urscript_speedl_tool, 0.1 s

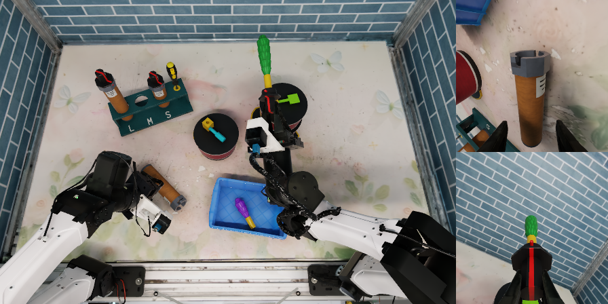R 85 570 326, -9 -23 97, 87 -49 -4, 20. L -199 782 205, 36 87 34, -60 49 -63, 53. Camera 845, -1 93 37, 100 1 0

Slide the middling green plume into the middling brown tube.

speedl(in_tool([0.000, 0.000, 0.000, 0.00, 0.00, 0.00]), a=5) # right
rq_move(233) # right
speedl(in_tool([0.008, 0.003, 0.041, -0.10, 0.01, 0.01]), a=5) # left
rq_move(116) # left
